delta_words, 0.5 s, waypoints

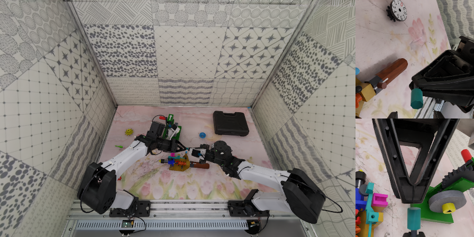R 85 719 370, -82 33 46, 24 -53 81, 4. L 33 701 367, 86 50 5, 48 -79 -38, 34. Camera 888, 1 77 64, 100 -2 0

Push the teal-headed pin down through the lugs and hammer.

R right 0 close 4 L right 17 down 7 away 7 tipaway 1 ccw 1 open 1
